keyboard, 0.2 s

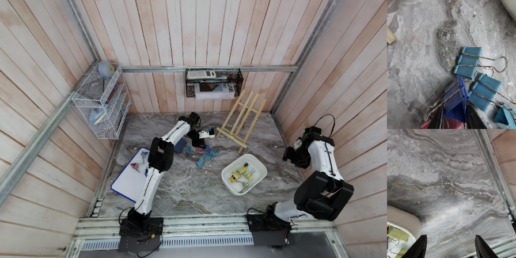R 505 745 383, 7 99 14, 88 0 -48, 60. L 68 838 546, 57 82 -12, 4 -17 -99, 24. Camera 884, 0 78 63, 100 0 0

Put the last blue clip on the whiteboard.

L> a3 r8 s3 x24
